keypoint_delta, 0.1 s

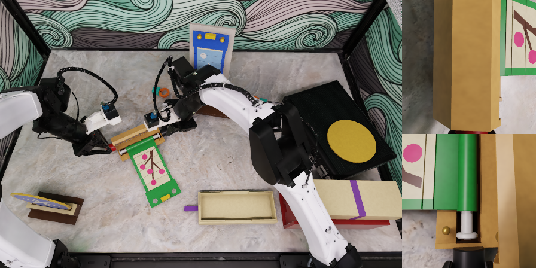R -97 671 370, -55 82 -17, -49 -15 86, 24. L -262 652 300, 49 87 -1, 48 -28 -83, 24. Camera 708, 1 88 47, 100 -1 0

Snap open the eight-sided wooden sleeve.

R498501499490498521514505480 L488508516516476476541473432
